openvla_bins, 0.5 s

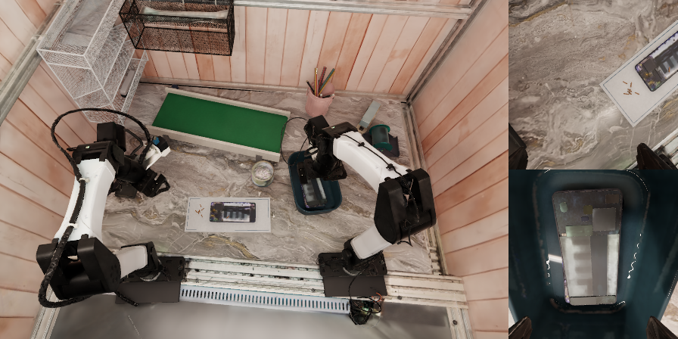R 203 33 936, 0 47 88, 99 -12 6, 93. L -289 30 863, 30 24 92, 77 51 -39, 86. Camera 942, 0 -46 -89

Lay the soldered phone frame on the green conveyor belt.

128 128 128 128 128 128 254 176 136 124 142 157 163 236
